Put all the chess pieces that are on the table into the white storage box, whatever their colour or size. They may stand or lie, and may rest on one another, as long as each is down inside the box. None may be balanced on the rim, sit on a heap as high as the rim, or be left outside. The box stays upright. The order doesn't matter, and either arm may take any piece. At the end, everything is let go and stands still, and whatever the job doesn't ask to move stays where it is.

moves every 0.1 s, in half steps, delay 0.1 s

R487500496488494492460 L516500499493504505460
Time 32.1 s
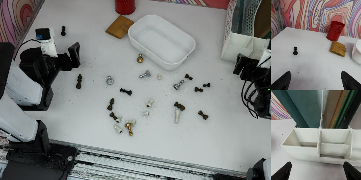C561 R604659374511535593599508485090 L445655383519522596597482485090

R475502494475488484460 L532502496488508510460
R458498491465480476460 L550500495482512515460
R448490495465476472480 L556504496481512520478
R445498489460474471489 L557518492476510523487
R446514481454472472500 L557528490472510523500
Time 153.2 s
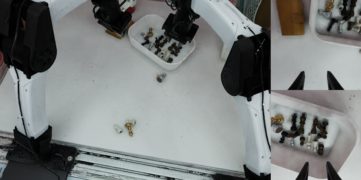C561 R536655382494599515590512459030 L487649390511598517585499447041

R470476412496474491500 L456496469492488499500
R471490416496474491500 L456496469492488499500
R471502418496474491500 L456500469492488499500
R469502426499474492500 L456500467490488500500
R467504429501474492500 L456502469490488502500
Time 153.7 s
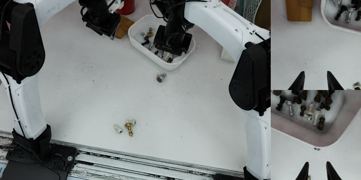C561 R528654365496600508596507473030 L478648385509599513589498454041

R467506429501474494500 L456504467490488502500
R469510428501474494500 L456504467492488501500
R469512428501476494500 L453504466492488501500
R469514430501476494500 L454504468492488501500
R467516431501476496500 L456506469492488501500
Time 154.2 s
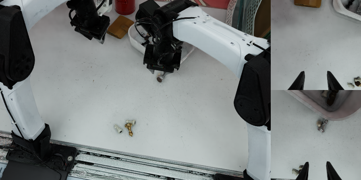C561 R521656351497600505599503486030 L471647380507599510592498460041

R469518430501476496500 L456508469491488504500
R469520430501476496500 L456510467491488504500
R469520430501476496500 L453510466491488504500
R469522430501476496500 L451510466491488504500
R469522430501476496500 L451510466491488504500
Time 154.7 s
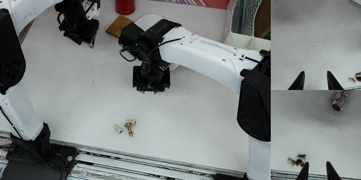C561 R513660334499600502600501504030 L462648374505600506595497468041

R469524430499478496500 L452512468493488505500
R471524430500478498500 L453514466491488506500
R474524432500480498500 L454514468491488506500
R483516452500486498500 L465512476493492505500
R484512458500488500500 L470512479495492505500
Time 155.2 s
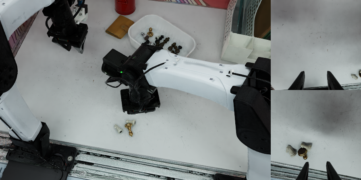C561 R507665322501600500598499517030 L455649370503600502597498475041

R485512464500490500500 L476512480495494505500
R489516459498490498500 L476510480494494503500
R489514459498490498500 L477510484496494503500
R494514465498492498500 L477510484496494503500
R497514472497494496500 L481510483497494505500
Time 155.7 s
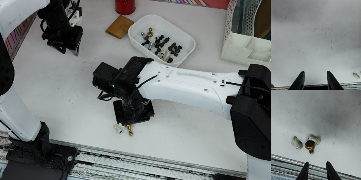C561 R503666316500600501597500524030 L452650368502600501597498478041

R499514474497494496500 L481510487497494505500
R500514476497492496500 L483510487497494505500
R500516476495492497500 L481512487496494503500
R500518476495492497500 L481512485496494503500
R502518479495494497500 L484510489496496503500
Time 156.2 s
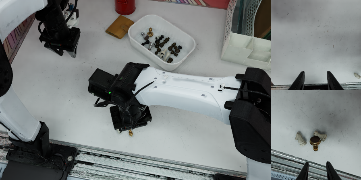C561 R501666313499600500596500527030 L450650367501600500598499481041

R505518483497494496500 L488508492
R510518486497496494500 L491506494
R510518488497496494500 L493508493
R510516490497496494500 L491508494
R510516488497496494500 L491508494
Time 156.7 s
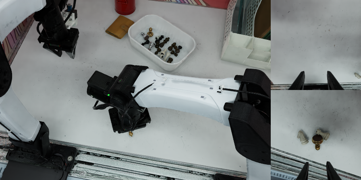C561 R501667312499600500596501528030 L449650366501600500598499481041

R508514490497496494500 L493506493
R505510493 L495504495
R504508497
R502506500
R502506500
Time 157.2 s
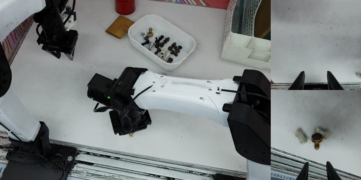C561 R502667311500600499596500529030 L448651365500600498598500482041

R502506500
R500504500
hold
hold
hold
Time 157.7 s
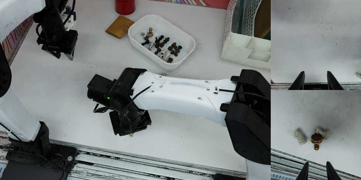C561 R502668311501600499595499530030 L448651365500600498598500482041

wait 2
R500528500
R500558498
R500568498
R498562498
R491544504503502506500
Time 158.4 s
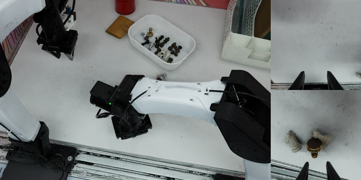C561 R503677310504600497595497530030 L448651365500600498598500482041

R487524504503502508500
R489512504503502506500
R492506501
R496506501
R498506498
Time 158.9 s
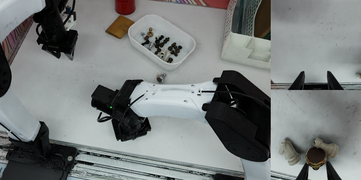C561 R502680311502600499596499530030 L448651365500600499598500482041

R498506498
R498506500
R498506500
R498504498500500500469
R498504500500500502469
R504474499500502500487
R510446498499502496489
R510414498499502496489
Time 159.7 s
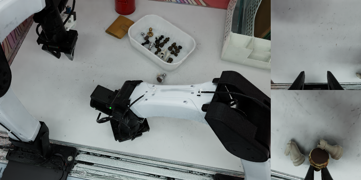C561 R501680310500600499595500530012 L448651365500600499598500482041

R506384501500500500489
R503396504
R508420501
R514448498
R512462498
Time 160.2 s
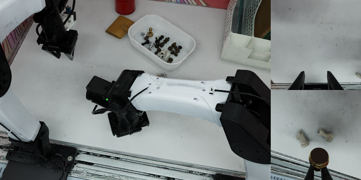C561 R501670311501600498596499529012 L448651365500600499598500482041

R508464501
R503464504
R497470505
R497482505
hold
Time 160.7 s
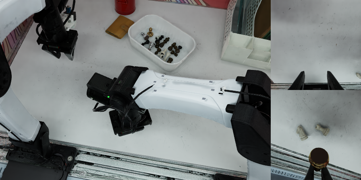C561 R502664310500600499596500529012 L448651365500600499598500482041

R502506502
R500506502
R500506502
R500506500
R500506500
R500506500
R500506502
R500506500
R500506500
R500506500
R500506500
R502506500
R502506500
R502506500
R502504500
R502504500
R509500519502490498490 L505500495500496500495
R515496538504480499490 L512500488500492500495
R523488561504472499490 L517502483500488500500
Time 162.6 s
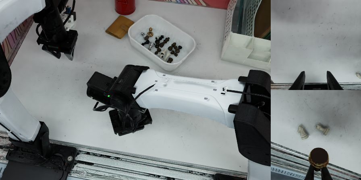C561 R502665311500600499594500533012 L448651365500600498599500483037

R528480578506468501490 L519500480500486500500
R526470587509464503490 L523502480500486500500
R525464585509460503490 L524504477500484500500
R525464583508458501490 L526506475500484500500
R527466581508458501490 L528506475500484500500
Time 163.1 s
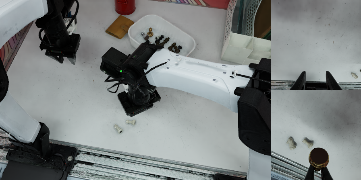C561 R508661328498600503587500549012 L452652360500600498599500490037

R528468578506458499490 L526506475502482500500
R530466578506458499490 L526506477502482500500
R528466578506456499490 L526506475500482500500
R530466578508456499490 L526508477500482500500
R530468578508456499490 L526510475500482500500
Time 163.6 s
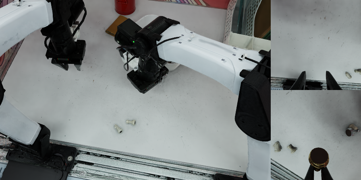C561 R514656344496600507574498567012 L456653355500600498600500498037

R530470578508458497490 L526510475500482500500
R528472578506458497490 L528510475502482500500
R528474578506458497490 L528510477502482500500
R530478576506458497490 L526512475500480500500
R532480576506458497490 L526512477500480500500
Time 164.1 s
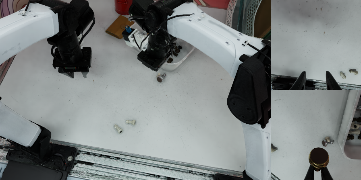C561 R519651361496599511557493582012 L461655349500600499600500506037

R532486576506458497490 L526512477500480500500
R530490576506458499490 L526512475500482500500
R529502574506458497490 L526512475500482500500
R529508574506458497490 L524514475500482500500
R526522568506458497490 L526514475500480500500
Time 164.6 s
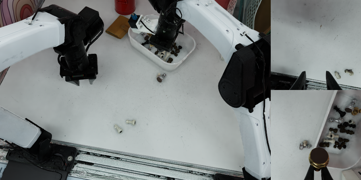C561 R526651378495599516538487592012 L466657344500600498599500514037

R524534565504458497490 L524514475500480500500
R518548554504460499490 L526512475500480500500
R509558551506460501490 L526512475500482500500
R503568538506460501490 L526514475500482500500
R494576534507460503490 L524514473500480502500
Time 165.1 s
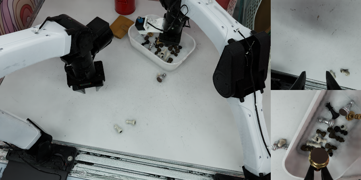C561 R532663388497599517514484598012 L471660338500600499597500524037

R488576526507460503490 L524514473500480502500
R486568523507460503490 L524514473500480500500
R487542519505470505490 L524514475500480500500
R487520517505482507490 L522514476500480502500
R488508514503490508490 L524512475500482502500
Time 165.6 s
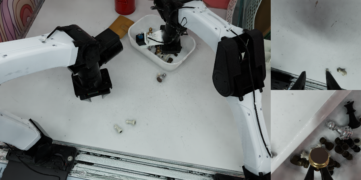C561 R532673390496598517496483598012 L475662333500600499595500531037

R491506508501496508490 L524514473500482502500
R492476503503486506528 L521514472500480502500
R492450501505478505528 L521516472500480502500
R493420495507472505522 L520514474498480502500
R490392492509470505500 L519512478500482502500
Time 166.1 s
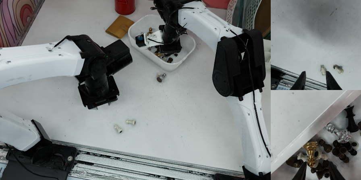C561 R532672390496598517486482597038 L481664328501600500592499540037

R490378492509472506500 L515512481499484504500
R486362480509472506500 L513514479499486504500
R486362466507472505500 L513514479497486505500
R486376456503474504500 L511516480497486507500
R483398438498470500500 L514516477497486507500
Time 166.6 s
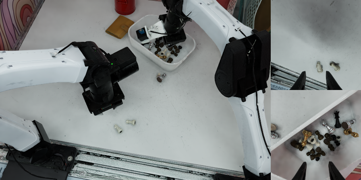C561 R532655389494598520472479594038 L484664324503600500589498546037

R478418421495466497500 L515518473497484507500
R476448409491462495500 L519518470497484507500
R477470403489460494500 L519518470497482507500
R480496412489460494500 L517518471497482507500
R482512424489462494500 L517516473499480506500
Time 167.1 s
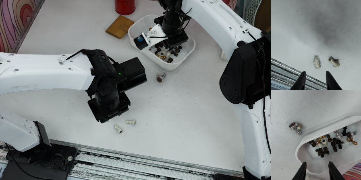C561 R529652374497599512453488587038 L488666319502600500586498551037

R483524438491462495500 L518512474499480506500
R481524453494464499500 L514512477499482506500
R483506471500472502500 L510510486499484506500
R482500479501474504500 L510506490499486504500
R483496485503478506500 L510506490499488506500
